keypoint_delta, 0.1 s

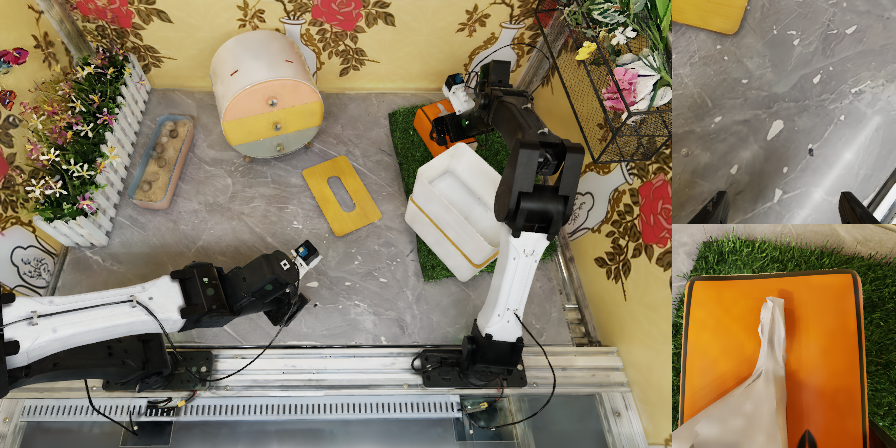R 298 773 662, -20 86 47, 93 2 37, 93. L -67 746 243, 43 83 36, 65 0 -76, 64. Camera 846, 2 89 46, 100 -2 0

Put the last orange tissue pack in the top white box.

R497511502496497503503495508 L500500500503500497497500504
